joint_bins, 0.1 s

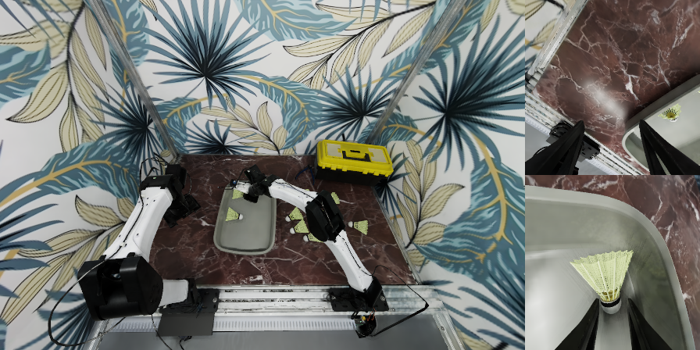R joints 42 144 119 -31 -5 -36, 442 123 31, 33 45 -83, 94 -25 24, 37. L joints 4 82 71 -73 -6 -39, 259 342 156, 9 11 -99, 70 -72 -2, 73. Camera -43 58 798, 62 -2 -78, -1 -100 2

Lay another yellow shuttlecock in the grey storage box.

128 126 132 122 128 128 100 128 127 128 128 128 129 199
